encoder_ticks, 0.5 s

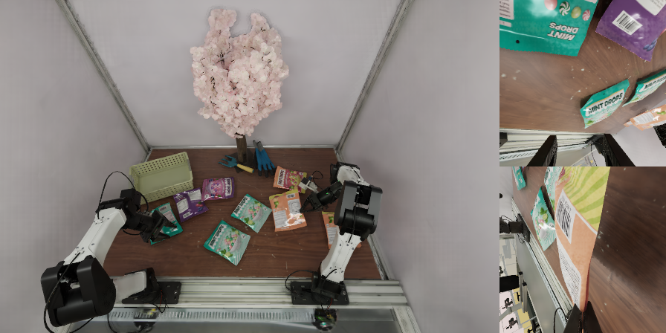R joints -17 114 83 -92 -41 -54, 280 -275 105, -21 75 -63, 30 -56 -77, 4. L joints 13 69 48 -69 33 -37, 191 256 109, 11 -53 -84, 75 -52 42, 42. Camera -125 -71 871, 65 2 -76, 1 -100 -2
1854,3346,2987,1005,1582,1436,4,2193,2835,2590,1264,2419,1623,42

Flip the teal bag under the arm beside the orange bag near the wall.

1853,3347,2986,981,1581,1434,0,2562,2958,2605,1134,2574,2159,42
